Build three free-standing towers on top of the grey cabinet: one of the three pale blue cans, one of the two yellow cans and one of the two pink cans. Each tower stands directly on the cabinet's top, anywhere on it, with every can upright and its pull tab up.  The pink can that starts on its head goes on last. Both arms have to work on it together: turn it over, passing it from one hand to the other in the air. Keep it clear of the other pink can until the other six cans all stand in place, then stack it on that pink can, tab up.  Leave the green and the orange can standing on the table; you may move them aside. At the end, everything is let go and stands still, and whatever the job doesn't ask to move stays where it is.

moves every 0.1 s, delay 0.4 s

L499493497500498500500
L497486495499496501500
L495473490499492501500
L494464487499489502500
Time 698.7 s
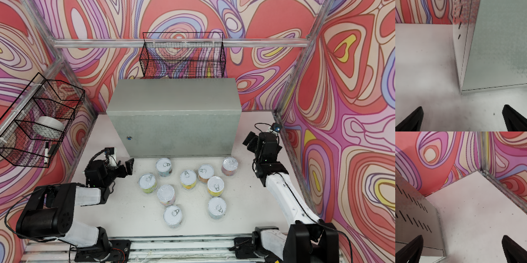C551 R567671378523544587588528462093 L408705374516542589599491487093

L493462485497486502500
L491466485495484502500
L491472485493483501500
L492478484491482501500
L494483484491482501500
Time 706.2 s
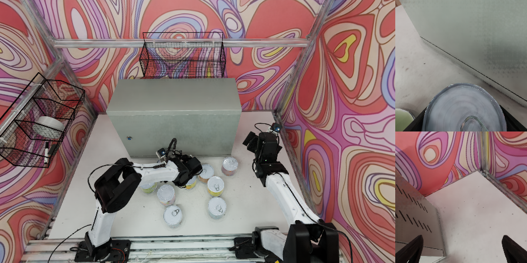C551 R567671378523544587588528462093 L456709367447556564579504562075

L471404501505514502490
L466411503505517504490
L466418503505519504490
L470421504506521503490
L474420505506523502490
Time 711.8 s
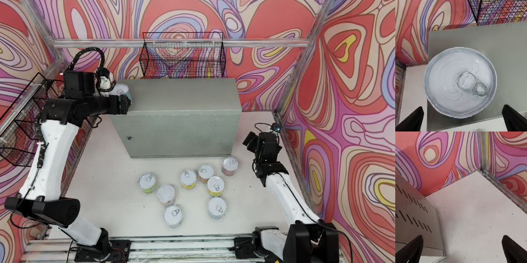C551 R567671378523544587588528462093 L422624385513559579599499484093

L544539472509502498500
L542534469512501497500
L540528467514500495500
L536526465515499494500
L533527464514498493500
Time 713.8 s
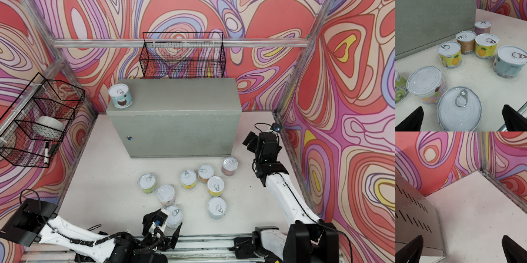C551 R567671378523544587588528462093 L472696303545538581586506449093

L493499505505497502500
L492500505505497503500
L492501506505497503500
L493502505504497503500
L494502504503498503500
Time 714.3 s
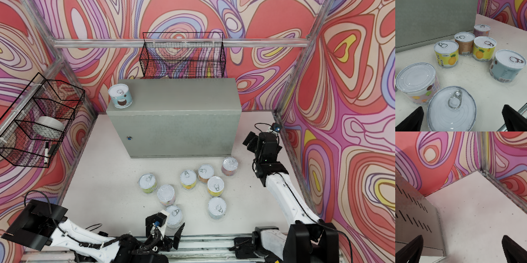C551 R567671378523544587588528462093 L474698303547535581587497451093

L496501502502499502500
L497500501
L498501501
hold
hold
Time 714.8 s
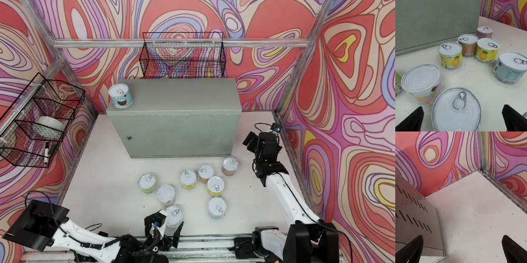C551 R567671378523544587588528462093 L473698304545532584588500453093

hold
L501501504
L503501508
L505501510
L510500509
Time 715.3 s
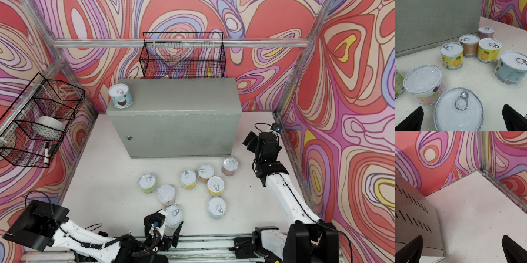C551 R567671378523544587588528462093 L472698304544532584588501453093

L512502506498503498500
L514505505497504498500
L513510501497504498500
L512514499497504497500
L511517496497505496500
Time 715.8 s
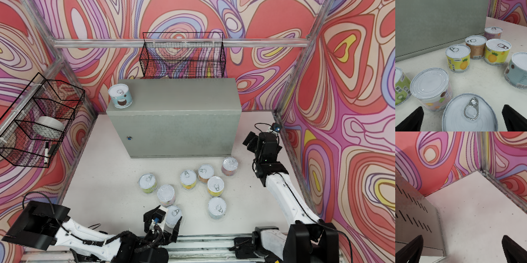C551 R567671378523544587588528462093 L471698309540531586590505456093

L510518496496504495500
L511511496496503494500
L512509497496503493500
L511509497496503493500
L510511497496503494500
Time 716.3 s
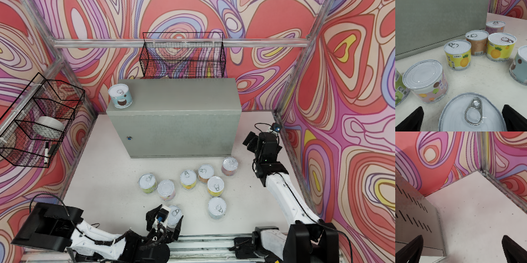C551 R567671378523544587588528462093 L471704311540531586589509456093

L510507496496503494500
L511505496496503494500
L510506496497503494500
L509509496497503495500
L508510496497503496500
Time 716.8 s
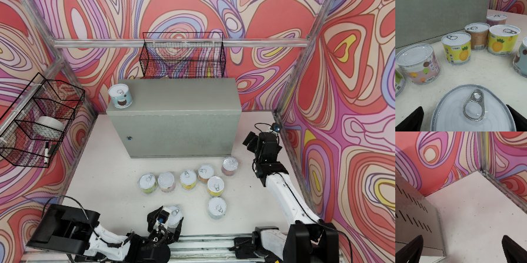C551 R567671378523544587588528462093 L471709311540532586589508455093

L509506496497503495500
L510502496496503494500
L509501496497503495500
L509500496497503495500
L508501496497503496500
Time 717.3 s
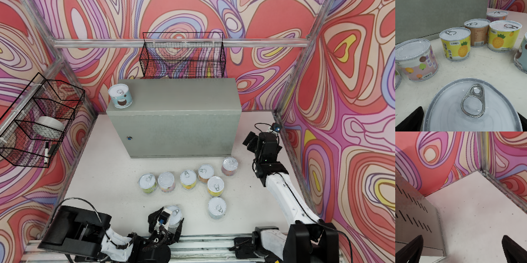C551 R567671378523544587588528462093 L472712311540531586589507455093

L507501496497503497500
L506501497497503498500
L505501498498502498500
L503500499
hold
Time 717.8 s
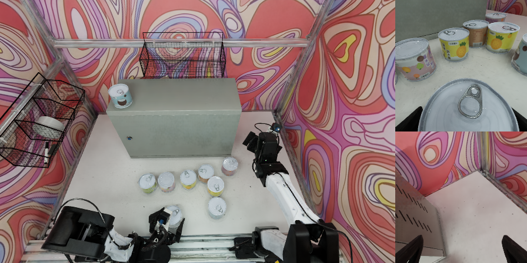C551 R567671378523544587588528462093 L473712311542531585589504455093

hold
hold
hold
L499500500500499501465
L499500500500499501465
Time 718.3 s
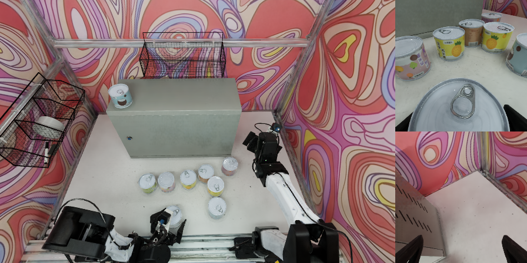C551 R567671378523544587588528462093 L474712310544532584588501453093

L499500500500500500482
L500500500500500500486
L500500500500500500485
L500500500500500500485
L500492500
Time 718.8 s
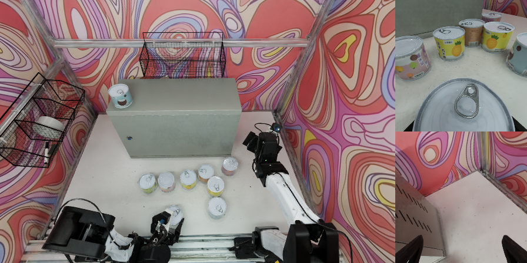C551 R567671378523544587588528462093 L474713310544532584588502453074

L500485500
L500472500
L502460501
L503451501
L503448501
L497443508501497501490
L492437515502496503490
